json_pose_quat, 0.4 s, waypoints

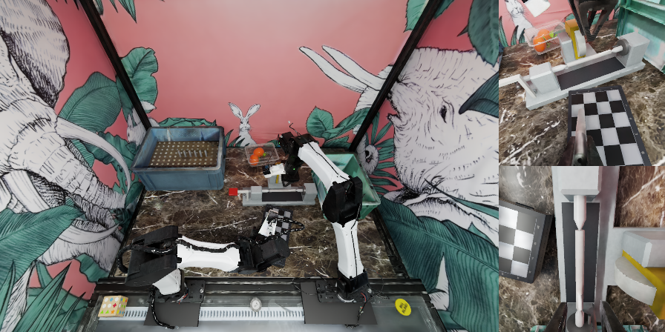R 402 -117 139, -1 13 -99, 100 1 -1, 30. L 202 -31 143, 87 -26 -43, -33 -94 -10, 11. Camera -120 43 879, 64 0 -77, 0 -100 0
{"right": {"position": [0.402, -0.117, 0.139], "rotation": [0.048, -0.701, -0.710, -0.041], "gripper": 0.030}, "left": {"position": [0.202, -0.031, 0.143], "rotation": [0.047, 0.829, -0.168, 0.532], "gripper": 0.011}}

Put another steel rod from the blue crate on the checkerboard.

{"right": {"rotation": [0.047, -0.701, -0.710, -0.041], "gripper": 0.031}, "left": {"position": [0.185, -0.033, 0.106], "rotation": [0.069, 0.840, -0.124, 0.524], "gripper": 0.009}}
